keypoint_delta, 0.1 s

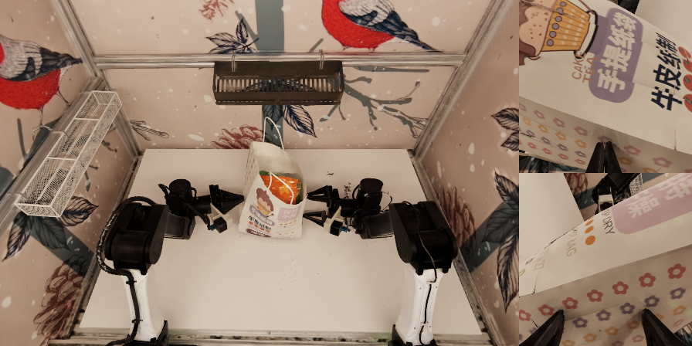R 131 782 514, -100 3 9, 0 -94 34, 72. L -79 772 540, 97 6 23, 0 97 -25, 3. Camera 909, -2 77 64, 100 2 0

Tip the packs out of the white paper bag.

R519502500500498509500506504 L485504501501506489502497492
